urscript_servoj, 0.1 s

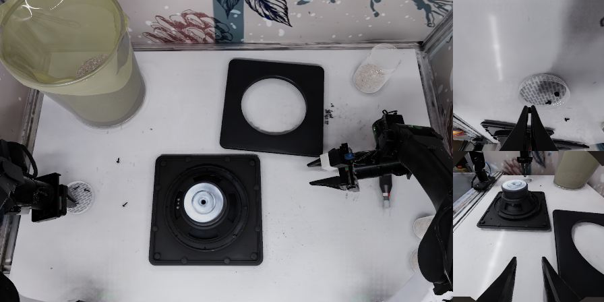R joints -6 118 77 -67 -60 -109, 335 -193 98, -5 88 -48, 100 6 0, 41. L joints 26 104 65 -57 13 -74, 275 398 42, 0 -22 -98, 98 18 -4, 7. Camera 147 2 848, 31 1 -95, 0 -100 -1
servoj([-0.0996, 2.0560, 1.3516, -1.1736, -1.0433, -1.9063]) # right
rq_move(145) # right
servoj([0.4537, 1.8123, 1.1333, -0.9915, 0.2215, -1.2944]) # left
rq_move(236) # left

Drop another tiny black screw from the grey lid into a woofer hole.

rq_move(146) # right
servoj([0.3266, 1.6121, 1.0067, -0.8828, 0.1185, -1.2388]) # left
rq_move(255) # left
